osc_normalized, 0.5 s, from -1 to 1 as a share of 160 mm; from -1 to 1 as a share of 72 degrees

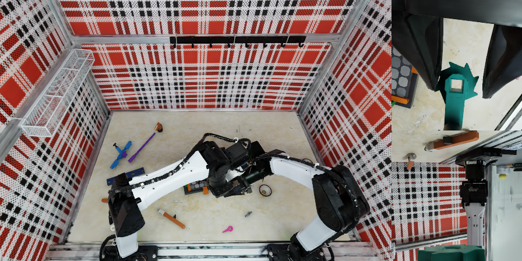R 198 -47 146, -33 88 -34, -94 -35 1, 38. L 188 -17 191, 12 -13 -98, -88 -47 -5, 15. Camera -121 64 886, 64 -1 -77, -1 -100 0

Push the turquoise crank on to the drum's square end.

[0.001, -0.002, 0.001, -0.001, 0.002, 0.000, 0.16, 0.002, -0.003, 0.001, 0.000, 0.000, 0.000, 1.00]
